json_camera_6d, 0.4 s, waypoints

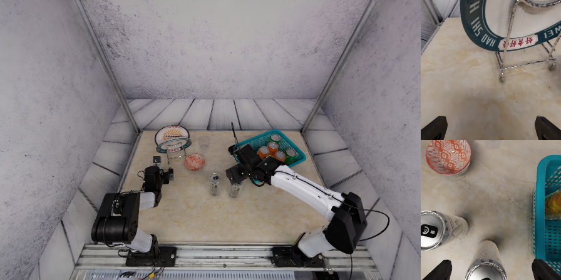R 117 144 820, -28 18 94, 87 -38 32, 78. L -265 161 951, -9 -33 94, 100 -2 9, 88. Camera 898, -1 -66 -75
{"right": {"position": [0.117, 0.144, 0.820], "rotation": [-0.414, -0.909, 0.048, 0.867, -0.378, 0.324], "gripper": 0.078}, "left": {"position": [-0.265, 0.161, 0.951], "rotation": [0.011, -0.943, -0.332, 0.996, -0.018, 0.086], "gripper": 0.088}}

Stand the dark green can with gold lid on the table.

{"right": {"position": [0.223, 0.097, 0.842], "rotation": [0.003, -0.962, 0.274, 1.000, 0.004, 0.002], "gripper": 0.079}, "left": {"position": [-0.265, 0.161, 0.951], "rotation": [0.011, -0.943, -0.333, 0.996, -0.018, 0.086], "gripper": 0.088}}
